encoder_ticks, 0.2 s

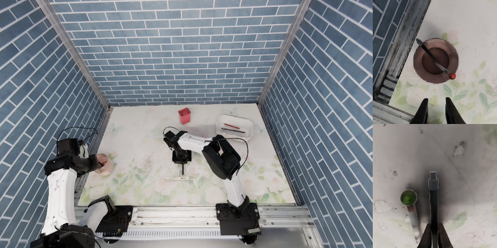R joints 46 115 81 -56 0 47, 256 -45 19, -2 -1 -100, -2 -100 1, 7. L joints 23 52 52 -65 0 0, 188 386 163, 39 16 -91, 39 -92 1, 25. Camera -138 -86 882, 62 1 -79, -2 -100 -3
2572,3362,2966,1412,2045,2578,7,2312,2639,2638,1311,2052,2046,25

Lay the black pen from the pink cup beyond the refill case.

2572,3362,2966,1412,2045,2578,1,2307,2636,2638,1313,2046,2035,26
